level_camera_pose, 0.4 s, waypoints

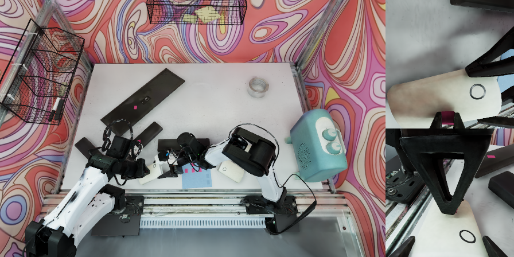R -149 891 277, -89 35 -29, -30 1 95, 65. L -197 880 263, 44 89 13, 90 -44 2, 11. Camera 945, -1 89 46, 100 1 0
R463723319411535471470501595065 L451720316544589513590456502011

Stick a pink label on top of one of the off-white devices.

R463723319411535471470501595055 L450721315542590513590457504000
